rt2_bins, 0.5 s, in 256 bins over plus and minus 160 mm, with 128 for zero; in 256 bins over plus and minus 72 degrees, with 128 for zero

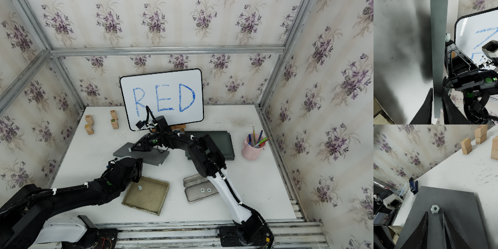R 385 178 76, -17 94 -30, 83 -3 -56, 23. L 299 134 84, 82 -22 -53, 52 -14 85, 13. Camera -146 -66 863, 65 -2 -76, -2 -100 0

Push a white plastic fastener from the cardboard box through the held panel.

0 128 128 128 128 128 128 190 128 128 128 128 128 128 255
